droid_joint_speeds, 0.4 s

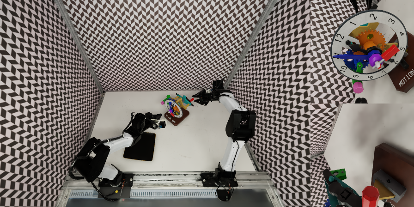R joints -5 117 98 -39 -44 49, 507 -226 159, 44 64 -63, -44 -45 -77, 36. L joints -33 82 35 36 13 63, 339 38 191, 67 -72 -19, -48 -22 -85, 0. Camera -120 56 881, 63 1 -78, 0 -100 -2

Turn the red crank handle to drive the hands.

[0.04, 0.02, -0.06, 0.11, 0.02, 0.05, 0.61, 0.00, 0.00, 0.00, 0.00, 0.00, 0.00, 1.00]
